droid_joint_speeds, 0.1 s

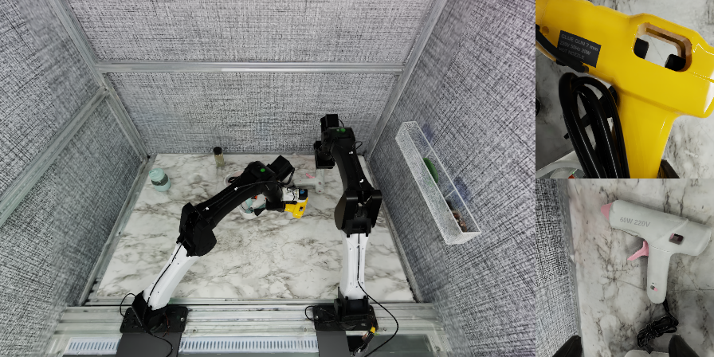R joints 3 131 136 -68 -1 90, 536 -273 192, 44 3 -90, -89 -5 -44, 54. L joints -46 144 145 -72 9 48, 363 -114 122, 12 -33 -93, -99 7 -15, 36. Camera -126 -52 881, 63 -1 -77, -1 -100 0

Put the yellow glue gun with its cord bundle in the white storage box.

[0.00, 0.00, 0.00, 0.00, 0.00, 0.00, 0.38, 0.05, -0.03, 0.07, -0.03, -0.21, -0.64, 1.00]
